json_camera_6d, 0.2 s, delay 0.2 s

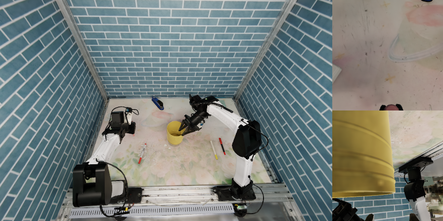R 92 125 794, -66 69 30, 43 68 -60, 32. L -214 89 864, 15 -9 98, 98 16 -14, 10. Camera 876, 1 -64 -77
{"right": {"position": [0.092, 0.125, 0.794], "rotation": [0.615, 0.269, 0.741, 0.427, 0.676, -0.601], "gripper": 0.032}, "left": {"position": [-0.214, 0.089, 0.864], "rotation": [0.142, -0.984, -0.111, 0.978, 0.157, -0.139], "gripper": 0.010}}

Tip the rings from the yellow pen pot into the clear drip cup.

{"right": {"position": [0.089, 0.121, 0.787], "rotation": [0.606, 0.255, 0.753, 0.427, 0.695, -0.579], "gripper": 0.033}, "left": {"position": [-0.218, 0.086, 0.864], "rotation": [0.161, -0.977, -0.140, 0.976, 0.179, -0.126], "gripper": 0.000}}
